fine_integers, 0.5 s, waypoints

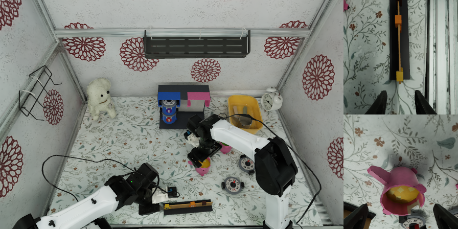R 297 -83 84, -2 -2 -100, 63 -78 0, 94. L 113 102 82, 1 -50 -86, -100 -4 1, 37. Camera -124 62 897, 64 -1 -77, -2 -100 0
29654,-8299,8388,29476,10472,-361,9432,11297,10232,8246,19617,-18900,5203,3690

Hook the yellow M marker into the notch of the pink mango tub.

29763,-8265,9547,29572,10399,-15,9524,11490,10256,7740,19946,-18717,5214,3662
